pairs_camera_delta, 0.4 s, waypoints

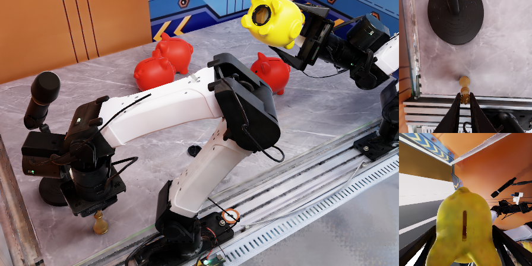R 183 -226 869, -87 -27 -41, -40 88 27, 94. L -203 147 804, -14 58 81, 82 -39 42, 17. Camera 712, 0 -75 -66

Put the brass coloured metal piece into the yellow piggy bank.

R: position x=+0 y=+0 z=+0 rotation rx=+0.0 ry=+0.0 rz=-0.1 grip=-41 | L: position x=+6 y=-22 z=-16 rotation rx=+1.0 ry=-0.1 rz=+0.0 grip=-13
